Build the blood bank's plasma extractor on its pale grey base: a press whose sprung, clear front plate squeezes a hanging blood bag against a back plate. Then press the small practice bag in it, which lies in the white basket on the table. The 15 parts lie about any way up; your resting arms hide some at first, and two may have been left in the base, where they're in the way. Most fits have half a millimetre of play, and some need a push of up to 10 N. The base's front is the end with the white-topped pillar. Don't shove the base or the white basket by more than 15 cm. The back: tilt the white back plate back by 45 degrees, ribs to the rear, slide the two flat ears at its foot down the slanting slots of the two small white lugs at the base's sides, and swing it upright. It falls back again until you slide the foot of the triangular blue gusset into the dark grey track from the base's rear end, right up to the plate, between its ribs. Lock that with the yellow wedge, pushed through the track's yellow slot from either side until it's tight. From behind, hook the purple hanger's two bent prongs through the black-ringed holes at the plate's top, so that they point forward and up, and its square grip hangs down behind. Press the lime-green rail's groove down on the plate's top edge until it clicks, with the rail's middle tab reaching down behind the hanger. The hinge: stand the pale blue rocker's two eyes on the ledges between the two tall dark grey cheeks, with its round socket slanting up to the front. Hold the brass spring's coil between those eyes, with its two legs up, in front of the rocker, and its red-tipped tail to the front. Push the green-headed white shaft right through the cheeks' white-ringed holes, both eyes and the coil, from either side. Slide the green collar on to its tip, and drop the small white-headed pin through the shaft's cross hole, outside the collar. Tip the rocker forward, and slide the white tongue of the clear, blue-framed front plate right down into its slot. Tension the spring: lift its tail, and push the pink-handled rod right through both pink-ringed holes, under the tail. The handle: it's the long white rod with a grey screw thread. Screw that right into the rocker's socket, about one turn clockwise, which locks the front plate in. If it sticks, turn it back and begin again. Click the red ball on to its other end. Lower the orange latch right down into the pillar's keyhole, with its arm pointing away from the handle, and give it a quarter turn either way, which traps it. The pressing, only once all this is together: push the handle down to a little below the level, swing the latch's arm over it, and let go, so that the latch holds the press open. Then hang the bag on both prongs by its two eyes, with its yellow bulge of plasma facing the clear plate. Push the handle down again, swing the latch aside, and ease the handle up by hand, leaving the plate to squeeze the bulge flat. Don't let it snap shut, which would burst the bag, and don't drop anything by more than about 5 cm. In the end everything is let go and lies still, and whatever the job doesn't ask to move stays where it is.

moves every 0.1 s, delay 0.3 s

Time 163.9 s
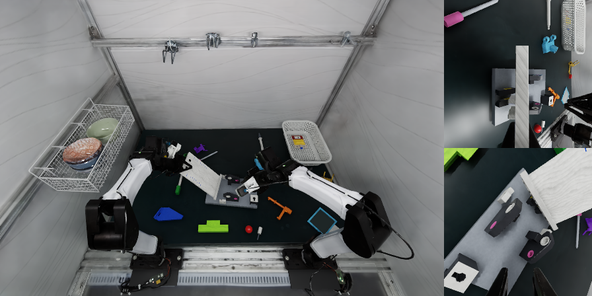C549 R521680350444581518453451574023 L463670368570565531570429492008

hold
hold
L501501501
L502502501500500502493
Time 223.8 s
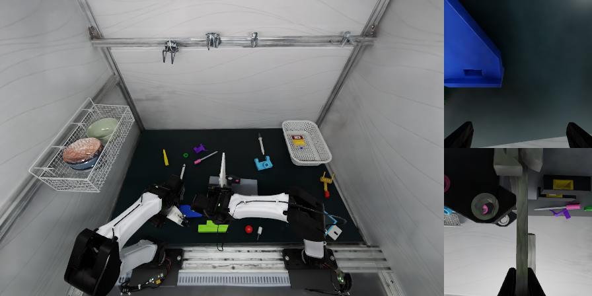C549 R498682351510549586401503510008 L432702329472595514453499412094

R500502502 L525501515495500490500
R500502502 L528504515494499488500
R500502503 L530505515494499487500
R500502503 L532505515494499486500
R500502503 L532510506496500489500
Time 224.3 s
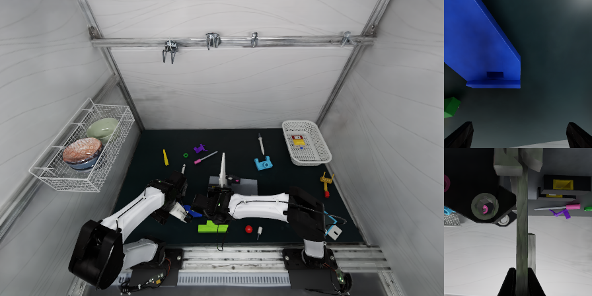C549 R498682351510549586401503510008 L437701332477596512453500412094

R500502503 L530514498497500492500
R500502503 L526516491498500495500
R500502502 L516515491498498497500
R500502502 L510518491497497499500
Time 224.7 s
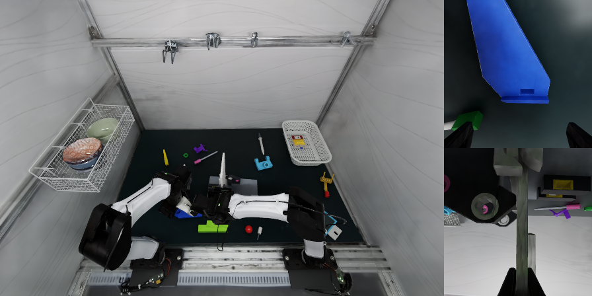C549 R498682351510549586401503510008 L446702336487599508452501412094

R500502503 L506519493497497499500
R500502503 L506520493497498500500
R500502503 L505518493
R500502503 L504515494
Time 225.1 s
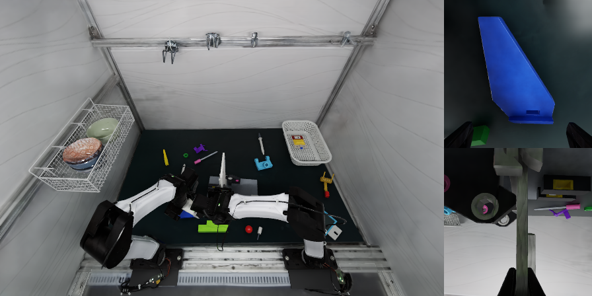C549 R498682351510549586401503510008 L451704335489599508452502412094

R500502503 L501515495
R500502502 L499516496
R500502503 L498518496
R500502503 L498516496
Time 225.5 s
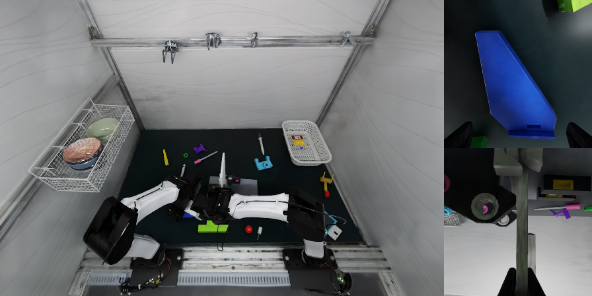C549 R498682351510549586401503510008 L453707334489599508453502412094

R500502503 L498513496
R500502502 L499510496
R500502503 L499509495
R500502503 L498509494
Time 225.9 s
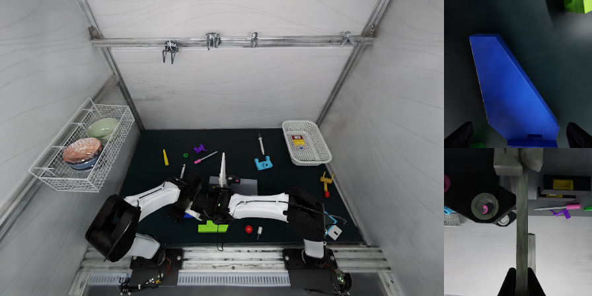C549 R498682351510549586401503510008 L453709334489599507453501412094

R500502503 L498509494
R500502503 L498508494
R500502503 L500504497
R500502503 L501502499
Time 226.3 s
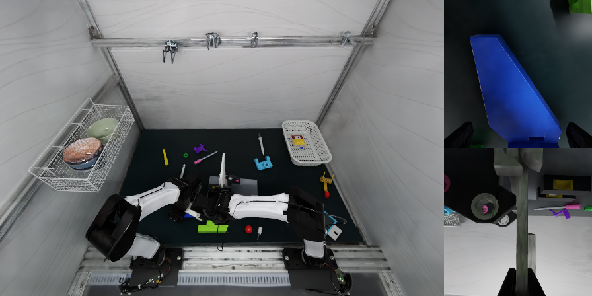C549 R498682351510549586401503510008 L453710334489599508453502412094

R500502503
R500502502
R500502503
R500502503
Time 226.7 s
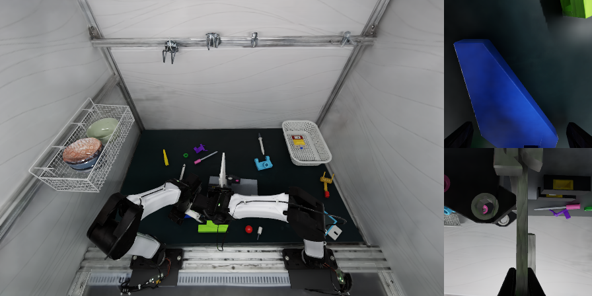C549 R498682351510549586401503510008 L453712333489599506453500412094

R500502503 L499500500500500500460
R500502502 L499500500500500500460
R500502502 L500499500500500500460
R500502503 L500499500500500500460
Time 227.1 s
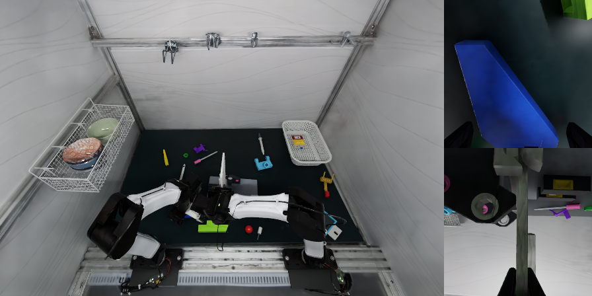C549 R498682351510549586401503510008 L453712333489599506453500412085

R500502503 L500499500500500500460
R500502503 L500499500500500500460
R500502502
R500502503
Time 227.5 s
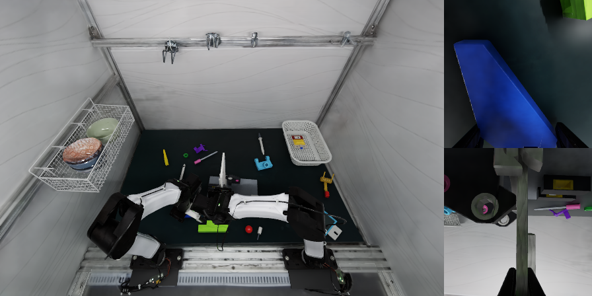C549 R498682351510549586401503510008 L453712333489599506453500412071

R500502503
R500502503
R500502502
R500502503
R500502503
R500502503
R500502503 L494493501
R500502503 L488487501
R500502502 L475479510502498498490
R500502503 L467473519505496497490
R500502503 L474469535510487492490
R500502503 L486468544515481488490
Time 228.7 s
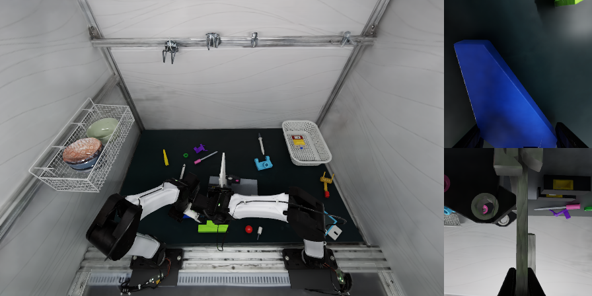C549 R498682351510549586401503510008 L450711333489599504454499411071

R500502503 L497469550518476484490
R500502503 L502471554521472482490
R500502503 L503472558522469480490
R500502503 L502472561523467478490
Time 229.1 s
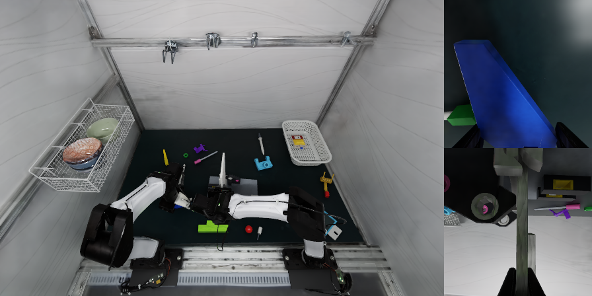C549 R498682351510549586401503510008 L441702342495599511470509405071

R500502503 L500472564524466477490
R500502502 L499474566524466475490
R500502503 L497476567525467474490
R500502503 L495475570526468472490
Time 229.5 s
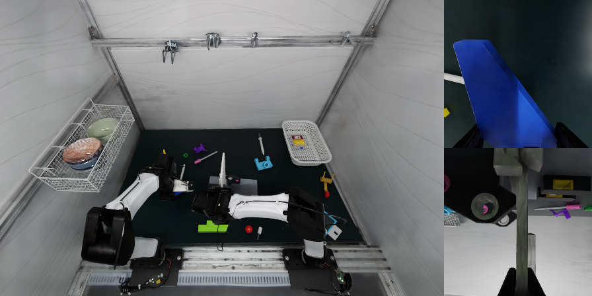C549 R498682351510549586401503510008 L441697353505597525498525403071

R500502503 L492474570527469471490
R500502503 L490475569528471470490
R500502503 L487478565528473468490
R500502503 L485481561529474467490
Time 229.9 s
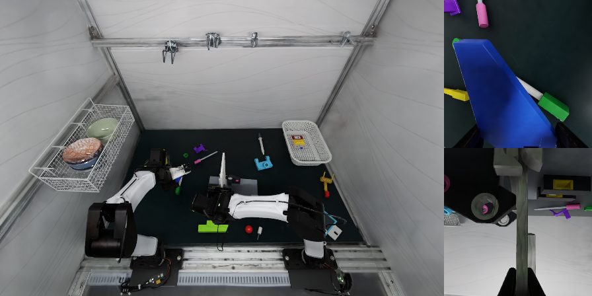C549 R498682351510549586401503510008 L439693368514589544536537415071

R500502502 L483484555529476466490
R500502502 L482483552531478465490
R500502503 L481484543532481465490
R500502503 L480484535534483465490
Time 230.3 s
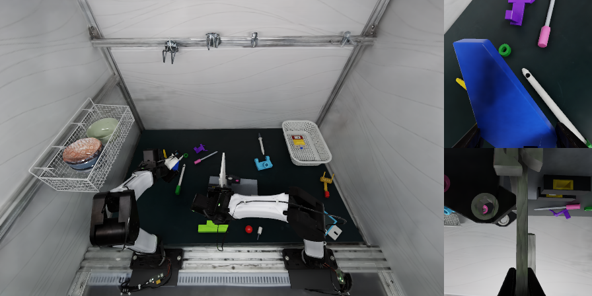C549 R498682351510549586401503510008 L434693385520572566573533441071

R500502503 L484484523533487469490
R500502502 L487482515533490473490
R500502503 L492479511530494482490
R500502503 L495477510527496488490
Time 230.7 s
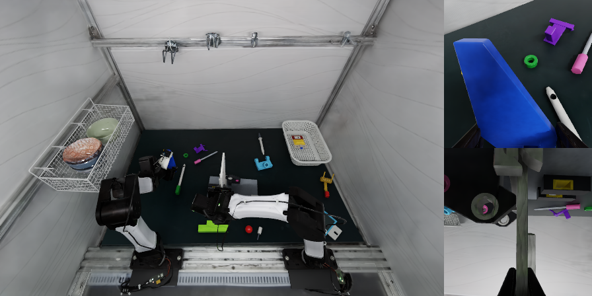C549 R498682351510549586401503510008 L428700393524553581593512465071

R500502502 L497470510523498495490
R500502503 L497470509518499498490
R500502503 L497471507515500500490
R500502503 L496476506512500501490
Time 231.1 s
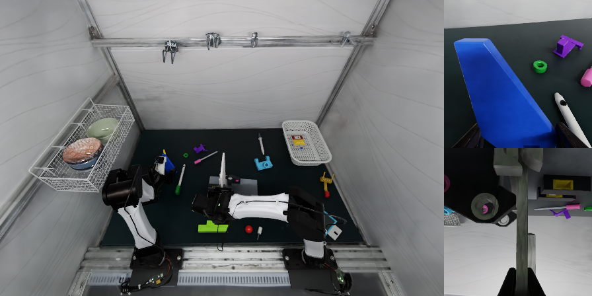C549 R498682351510549586401503510008 L426706394526537589596496474071

R500502502 L496481505510499501490
R500502502 L497483504509499501490
R500502503 L497485504508499501490
R500502503 L498489502506499502490
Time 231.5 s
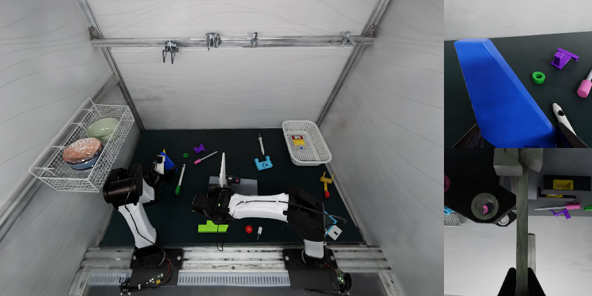C549 R498682351510549586401503510008 L426702395527530592596496473071

R500502503 L498493501504500501490
R500502502 L499496501
R500502503 L499498501
R500502503
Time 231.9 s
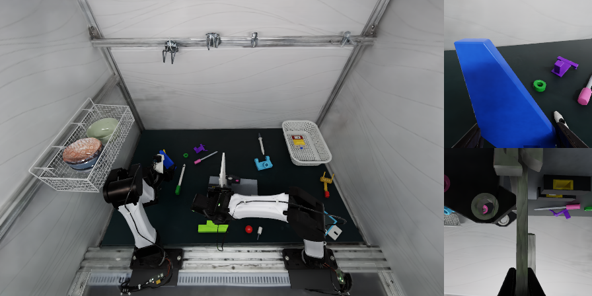C549 R498682351510549586401503510008 L426699396526524593596498474071

R500502503
R500502502
R500502503 L500507500499498501509
R500502503 L500513501499497501500
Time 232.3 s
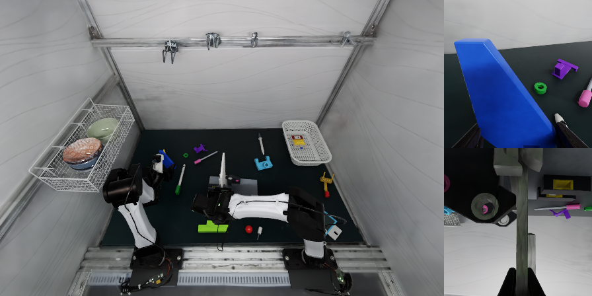C549 R498682351510549586401503510008 L426698396526523594597499474071

R500502503 L499516501499496501500
R500502503 L499513501500495502500
R500502503 L499507502501496502500
R500502502 L500505502502498502500
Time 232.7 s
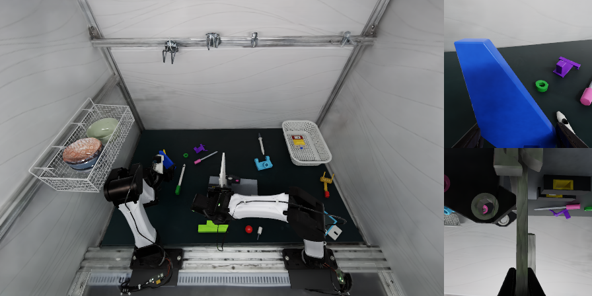C549 R498682351510549586401503510008 L425701396525524594597498475072

R500502503 L500504501
R500502503 L500504501
R500502503 L500502501
R500502503 L500503501
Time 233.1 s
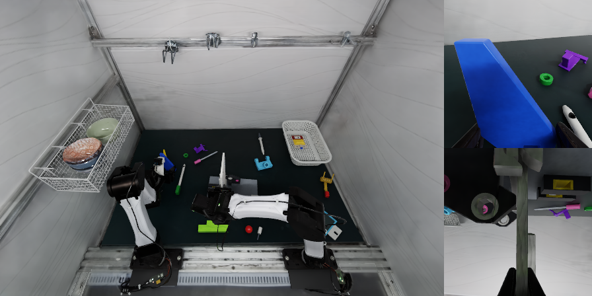C549 R498682351510549586401503510008 L425705396522525594597499478072

R500502503 L500504501
R500502502 L500503501
R500502502 L500503501
R500502503 L501503501
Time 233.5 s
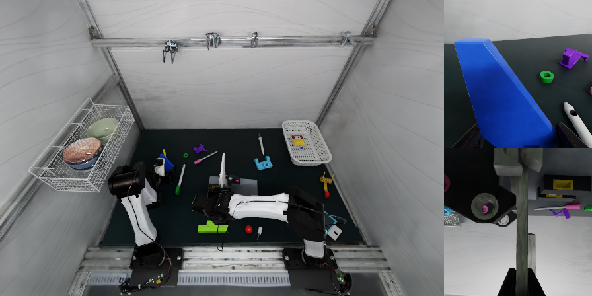C549 R498682351510549586401503510008 L425706396522524595597499478072

R500502503 L501503501
R500502502 L500503501
R500502503 L500503501
R500502503 L500503501
R500502503 L501503501
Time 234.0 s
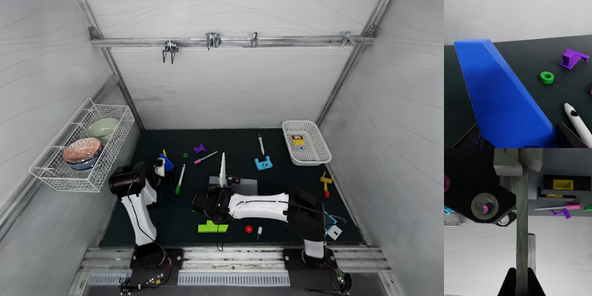C549 R498682351510549586401503510008 L425706396522523595597500478072

R500502503 L501503500
R500502502 L500503500
R500502502 L500503499
R500502503 L500503499
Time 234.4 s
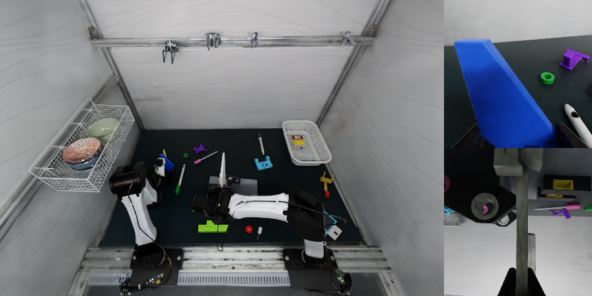C549 R498682351510549586401503510008 L425706396521523595598500478072

R500502503 L500503499
R500502502 L500503499
R500502502 L500503499
R500502502 L500503499
R500502503 L500503499
R500502503 L500503499
R500502503 L500503499
R500502503 L500503499
R500502502 L500503499
R500502503 L500503499
R500502503 L500503499
R500502503 L500503499
R500502503 L500502499
R500502503 L500502498
R500502502 L500502497
R500502503 L499503496
R500502503 L500503495
R500502503 L500503495
R500502502 L501503494
R500502503 L501503494
R500502503 L501503494
R500502502 L501503494
R500502502 L501503494
R500502503 L501503495
R500502503 L501503497
R500502502 L500503498
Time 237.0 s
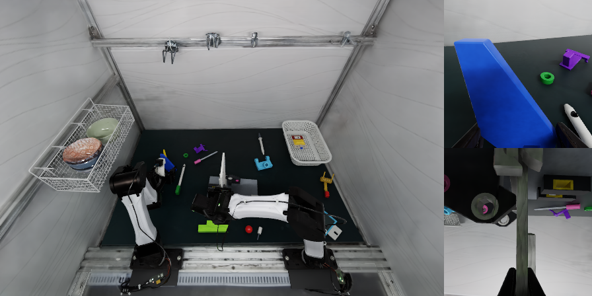C549 R498682351510549586401503510008 L425706396521522595598501478072

R500502502 L500503498
R500502503 L501503498
R500502503 L501503499
R500502503 L501503499
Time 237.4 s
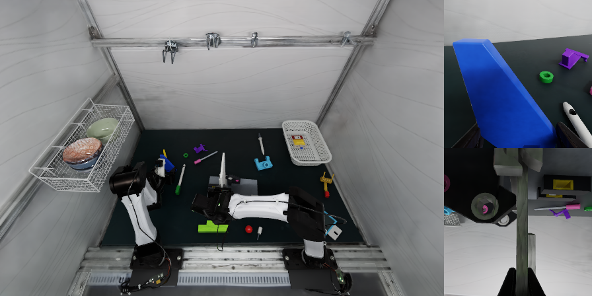C549 R498682351510549586401503510008 L425706395521522595598501478072

R500502502 L501503499
R500502502 L500501500499500500517
R500502503 L500500500500500500517
R500502503 L499492503503500500510
R500502502 L498480509509500501500
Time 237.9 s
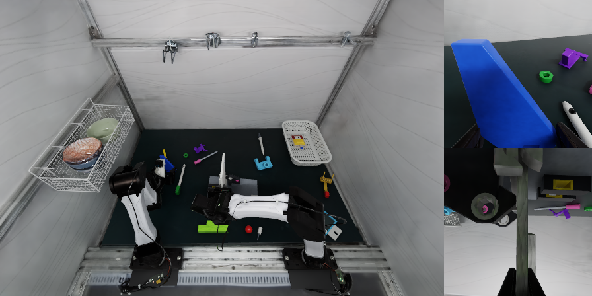C549 R498682351510549586401503510008 L425707394522524595598500478075

R500502502 L497480508508499500500
R500502503 L497480508508499500500
R500502503 L497480508509499500500
R500502503 L497480508508499500500
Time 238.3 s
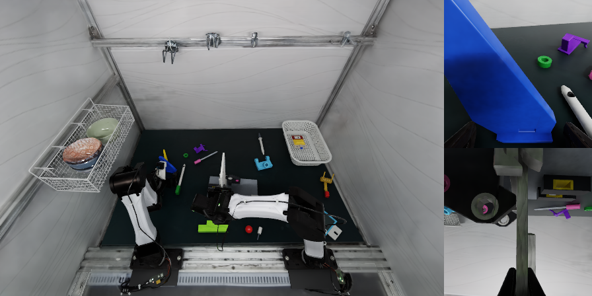C549 R498682351510549586401503510008 L426711392522530593597499477088

R500502503 L496478501508499500500
R500502502 L494477494507499501500
R500502502 L493478486506500501500
R500502503 L495476485505500501500
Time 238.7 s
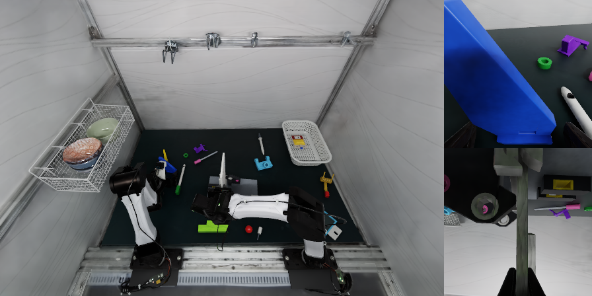C549 R498682351510549586401503510008 L425710393522529593597498477088

R500502503 L497476490506501502500
R500502503 L499470491506502502500
R500502503 L498467490505502502500
R500502503 L499471493504501502500
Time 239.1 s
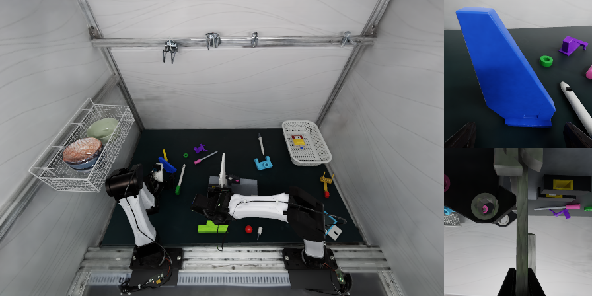C549 R498682351510549586401503510008 L423708388520528594598497480088

R500502503 L500481497503502502500
R500502503 L502495499
R500502502 L502499498
R500502503 L501497499
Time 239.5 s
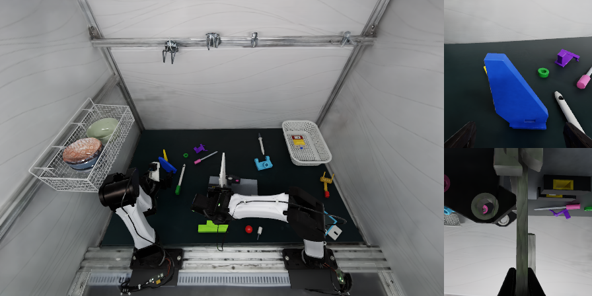C549 R498682351510549586401503510008 L422700385520524595598498480088

R500502503 L501495500
R500502502 L501495500
R500502502 L501495500
R500502503 L500495500
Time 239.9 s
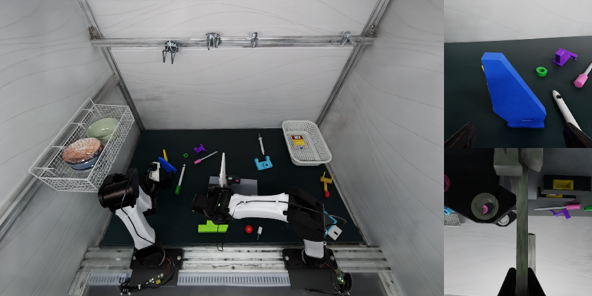C549 R498682351510549586401503510008 L422701385522525594598497478088

R500502503 L500496500
R500502503 L500497500
R500502503
R500502502
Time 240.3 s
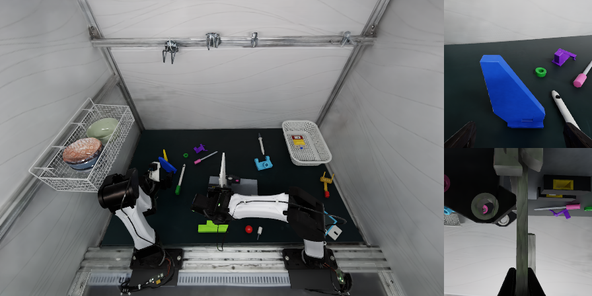C549 R498682351510549586401503510008 L422700385522525594597499478088

R500502503
R500502503 L495488502498498505460
R500502503 L491476503495496510460
R500502502 L491466507490496519470
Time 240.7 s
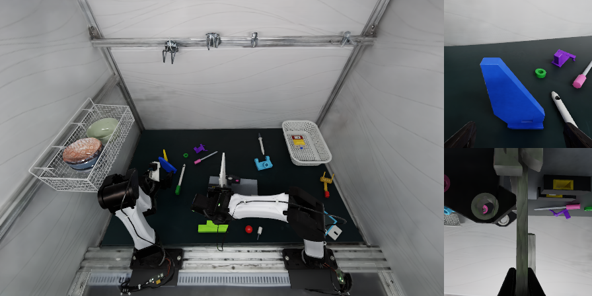C549 R498682351510549586401503510008 L422699385522524594597499477088

R500502503 L493470511483496526489
R500502503 L500487507475499528494
R500502503 L507504499469501529500
R500502502 L511515489465503530500
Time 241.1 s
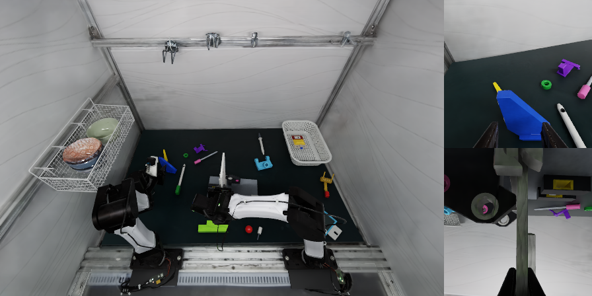C549 R498682351510549586401503510008 L420685387516524596597513480041

R500502503 L514514485465506532500
R500502503 L515508482467509534500
R500502502 L514504481469512534500
R500502502 L513504479470514534500
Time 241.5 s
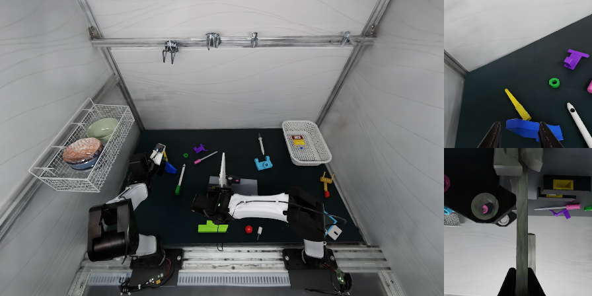C549 R498682351510549586401503510008 L424676390509544589589537473038

R500502503 L512503479471515534500
R500502503 L512505481471517533500
R500502502 L511509483470517533500
R500502503 L508514485469518532500
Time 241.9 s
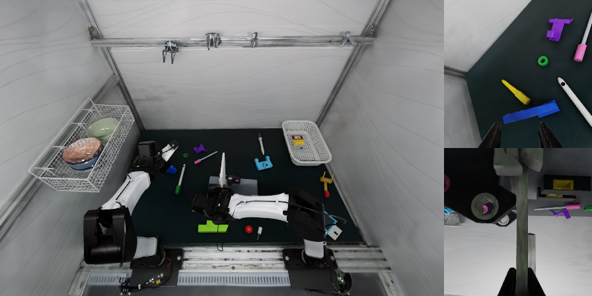C549 R498682351510549586401503510008 L431672387503565576568555451038

R500502503 L507514486469518532500
R500502503 L505515489469519532500
R500502502 L504516491470519531500
R500502503 L502520494469519531500
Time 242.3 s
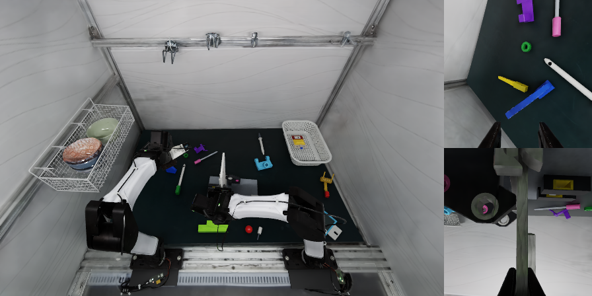C549 R498682351510549586401503510008 L436671385494580560538558428038

R500502503 L499523496468518531500
R500502502 L495527499468517530500
R500502502 L491531500468516530500
R500502503 L485533499470512527500
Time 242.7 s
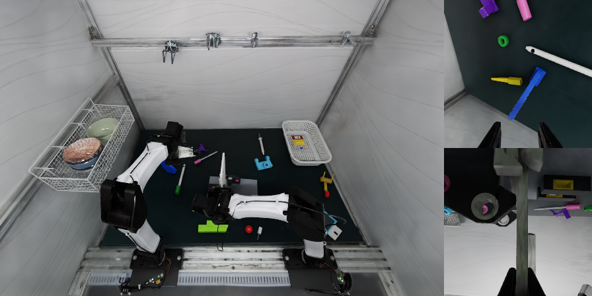C549 R498682351510549586401503510008 L440674387480589542506544410038

R500502503 L482534498472510524500
R500502503 L481529496479507518500
R500502503 L482523494484505514500
R500502503 L488513494489503510500
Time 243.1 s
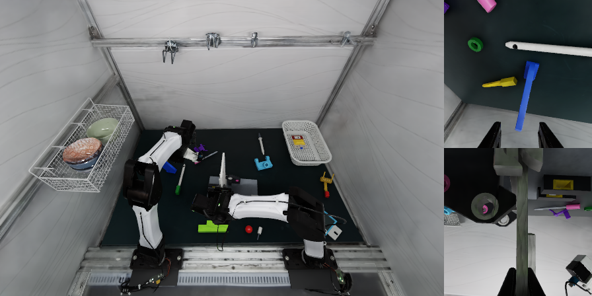C549 R498682351510549586401503510008 L439683391463590523484518403038

R500502502 L491507494492502507500
R500502502 L493506494493501506500
R500502503 L494505495494500505500
R500502503 L494505495495500504500
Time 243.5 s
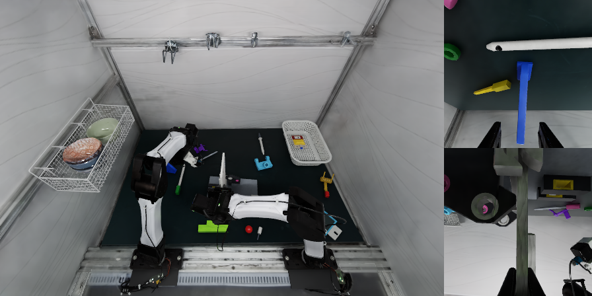C549 R498682351510549586401503510008 L437689391455588516478506403038

R500502502 L495505495495500504500
R500502502 L496505495495499504500
R500502503 L497503496496499503500
R500502503 L498501498
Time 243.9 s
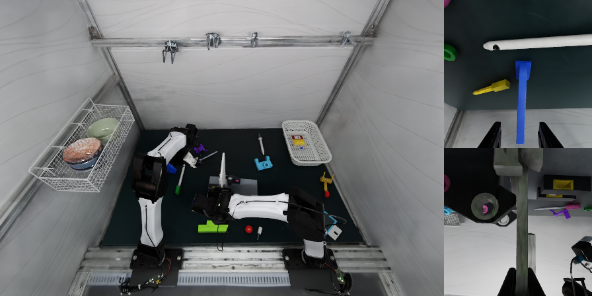C549 R498682351510549586401503510008 L436689391454587515477505403038

R500502502
R500502502
R500502503
R500502503
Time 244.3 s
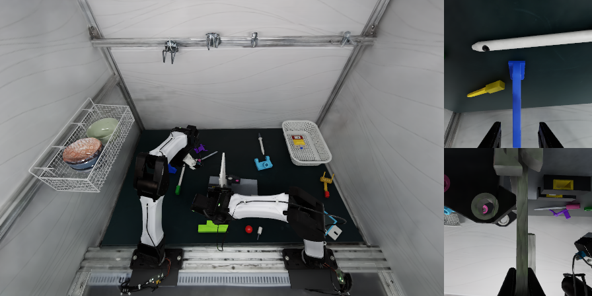C549 R498682351510549586401503510008 L435691390450586511477499403038

R500502503
R500502502 L497513503
R500502502 L494523505501500498500
R500502503 L492531506
